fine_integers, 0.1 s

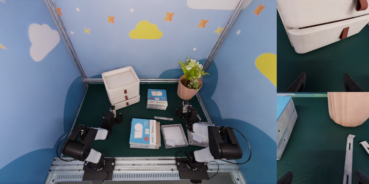R 376 -319 79, 85 -4 -53, -3 -100 4, 93. L 346 218 64, 86 -18 -48, -10 -98 18, 60. Camera -127 59 897, 65 -1 -76, 0 -100 1
37632,-31908,7871,27127,-109,14955,9280,34562,21845,6439,25380,45,14634,6045

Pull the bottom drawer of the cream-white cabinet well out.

37633,-31908,7871,27127,-109,14956,9280,36891,18808,6590,25186,1365,14526,4678
